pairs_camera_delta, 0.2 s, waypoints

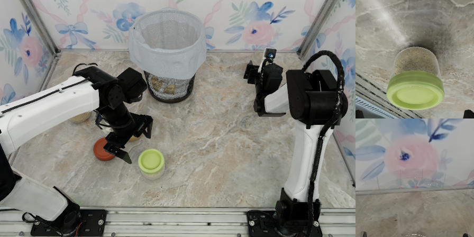R 335 -215 908, 19 -74 65, 98 13 -14, 84. L -116 83 661, 25 67 69, 50 -71 50, 93. Camera 714, 0 -56 -83

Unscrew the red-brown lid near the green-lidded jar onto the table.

R: position x=-3 y=+12 z=+18 rotation rx=+1.2 ry=-1.1 rz=+0.1 grip=-16 | L: grip=+1
